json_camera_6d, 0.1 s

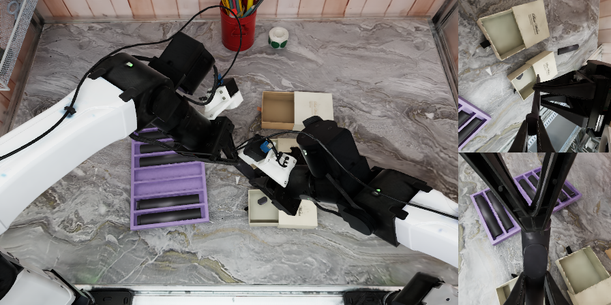R 54 48 606, -66 -1 75, 43 -82 37, 20. L 4 10 571, 60 45 66, 72 5 -70, 10. Camera 693, -1 -40 -92
{"right": {"position": [0.054, 0.048, 0.606], "rotation": [-0.616, -0.567, -0.547, 0.429, -0.823, 0.371], "gripper": 0.020}, "left": {"position": [0.004, 0.010, 0.571], "rotation": [0.348, -0.892, 0.289, 0.716, 0.054, -0.696], "gripper": 0.010}}

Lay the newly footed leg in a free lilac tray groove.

{"right": {"position": [0.054, 0.047, 0.606], "rotation": [-0.616, -0.566, -0.547, 0.430, -0.824, 0.368], "gripper": 0.000}, "left": {"position": [0.004, 0.010, 0.572], "rotation": [0.348, -0.892, 0.289, 0.716, 0.054, -0.696], "gripper": 0.032}}
